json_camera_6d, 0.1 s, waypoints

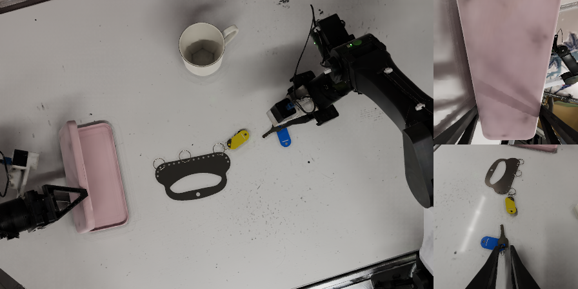R 133 -50 1182, -59 45 67, -50 -86 14, 20. L -265 101 1130, 84 -24 48, 43 -24 -87, 90. Camera 1197, 0 -15 -99
{"right": {"position": [0.133, -0.050, 1.182], "rotation": [-0.631, 0.253, -0.733, -0.501, -0.855, 0.135], "gripper": 0.020}, "left": {"position": [-0.265, 0.101, 1.130], "rotation": [-0.325, -0.941, 0.098, 0.426, -0.238, -0.873], "gripper": 0.090}}

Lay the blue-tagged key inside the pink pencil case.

{"right": {"position": [0.135, -0.047, 1.183], "rotation": [-0.626, 0.246, -0.740, -0.495, -0.858, 0.134], "gripper": 0.020}, "left": {"position": [-0.264, 0.102, 1.130], "rotation": [-0.328, -0.940, 0.095, 0.424, -0.237, -0.874], "gripper": 0.080}}
